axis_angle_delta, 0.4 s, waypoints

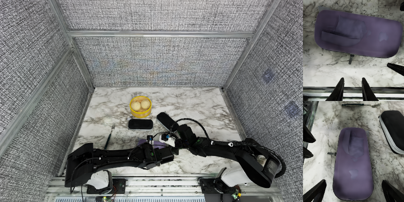R 198 -7 65, 12 79 -60, 99 -15 0, 91. L 124 72 80, 35 0 -94, 1 -100 0, 28. Camera -121 68 877, 64 -1 -77, 0 -100 0

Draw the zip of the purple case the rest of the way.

right position: 0.1 0.9 -2.6; rotation: -0.43 0.51 0.74 1.2; gripper: 9.2
left position: 0.5 0.8 -3.2; rotation: 0.21 0.21 -0.96 4.2; gripper: 2.8
